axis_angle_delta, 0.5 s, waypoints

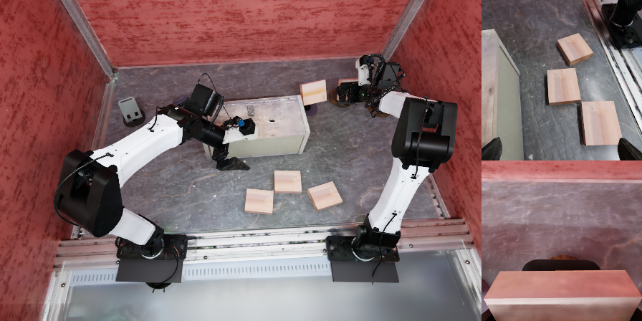R 549 -347 80, 75 16 -64, 16 -99 -6, 86. L 232 29 178, -9 -80 -60, -99 12 0, 95. Camera -138 35 845, 46 2 -89, 1 -100 -1

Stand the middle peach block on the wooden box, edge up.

right position: -0.6 0.1 -1.4; rotation: -0.10 0.99 0.10 3.7; gripper: 4.6
left position: -5.2 -1.4 -5.3; rotation: 0.99 -0.13 0.07 9.0; gripper: 9.5
